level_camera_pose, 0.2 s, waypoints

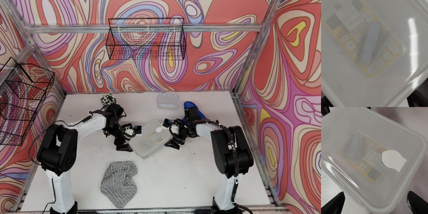R 34 843 488, -72 68 15, 21 1 98, 90. L -159 854 464, 50 86 -5, -2 -4 -100, 89. Camera 905, -1 77 63, 100 1 0
R509711372428568515521501598090 L460714366550586495498496400089

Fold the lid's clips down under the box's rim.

R505712372428568515520500598085 L464711368552585499498500400085
